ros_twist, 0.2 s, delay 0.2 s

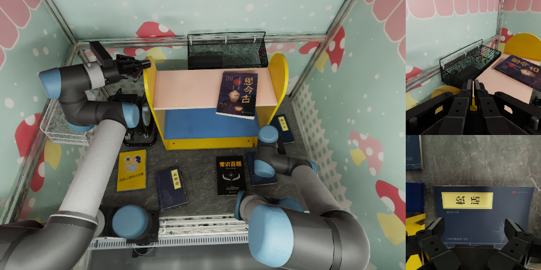R 283 -292 82, 1 -20 -98, -100 -4 0, 85. L 465 213 555, 56 -77 -29, -81 -58 -1, 4. Camera -103 46 1075, 48 -3 -88, -4 -100 1

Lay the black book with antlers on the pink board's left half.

right_twist: {linear: {x: -0.002, y: 0.000, z: -0.002}, angular: {x: 0.01, y: -0.01, z: -0.01}}
right_gripper: {position: 0.085}
left_twist: {linear: {x: 0.000, y: 0.000, z: 0.000}, angular: {x: 0.00, y: 0.00, z: 0.00}}
left_gripper: {position: 0.004}
